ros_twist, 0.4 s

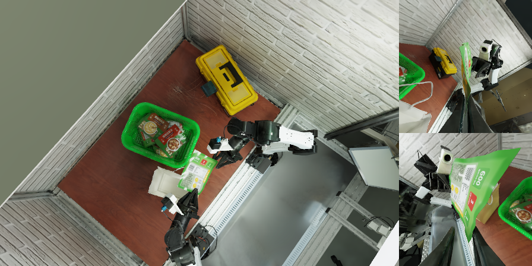R 158 -67 419, 12 90 -41, 81 -33 -48, 28. L 158 73 415, 25 -97 -2, -65 -18 74, 5. Camera 171 26 1443, 11 -14 -98, -78 -62 0

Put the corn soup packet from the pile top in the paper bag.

right_twist: {linear: {x: 0.002, y: -0.006, z: 0.000}, angular: {x: -0.01, y: 0.00, z: 0.00}}
right_gripper: {position: 0.030}
left_twist: {linear: {x: -0.003, y: 0.000, z: 0.001}, angular: {x: 0.00, y: 0.01, z: -0.02}}
left_gripper: {position: 0.000}
